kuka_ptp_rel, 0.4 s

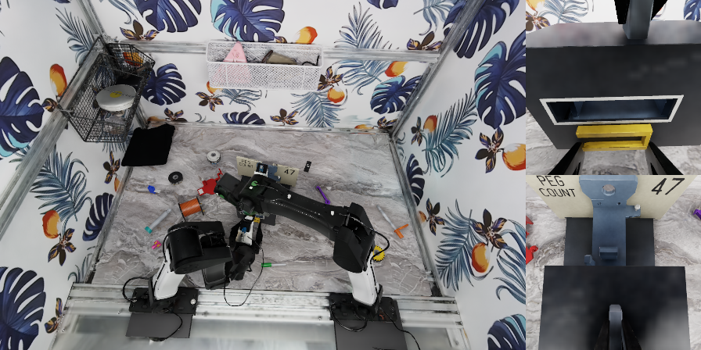R joints 61 116 104 -67 31 70, 284 30 160, 52 -10 -85, -20 -98 -1, 10. L joints -69 117 19 79 -54 -15, 247 51 58, 96 -21 -19, -22 -98 -1, 54. Camera -144 17 936, 56 0 -83, 3 -100 2

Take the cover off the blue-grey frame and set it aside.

R: PTP_REL {A1 2.21, A2 -0.46, A3 -0.56, A4 -0.83, A5 1.28, A6 2.80}
R: GRIP(0.0)
L: PTP_REL {A1 -2.66, A2 -0.46, A3 -2.09, A4 0.10, A5 -2.22, A6 -1.62}
L: GRIP(41.6)
